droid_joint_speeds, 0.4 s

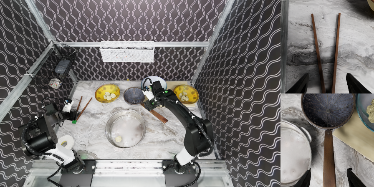R joints 23 92 78 -50 -6 -11, 352 -132 178, 37 29 -88, 59 -81 -2, 61. L joints 32 93 44 -5 27 32, 354 435 66, 68 -11 -73, -16 -99 0, 68. Camera -124 -68 892, 63 0 -78, 0 -100 0

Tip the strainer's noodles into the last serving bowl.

[-0.01, 0.01, 0.00, 0.00, -0.02, -0.02, 0.34, 0.00, 0.00, 0.00, 0.00, 0.00, 0.00, 0.27]
